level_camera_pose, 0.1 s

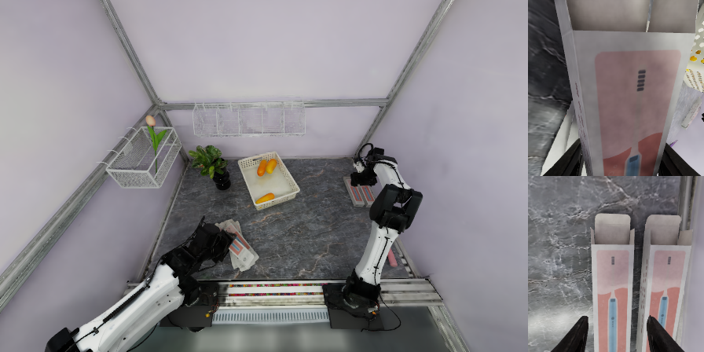R 507 715 533, 10 96 27, 99 -10 -1, 56. L -146 719 225, 42 78 46, 46 -62 63, 59. Camera 791, 0 77 64, 100 0 0
R627679383510596527599490499056 L464680306542578546546438563059

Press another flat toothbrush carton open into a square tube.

R627679383510596527600490499055 L463674305542579545547439564058
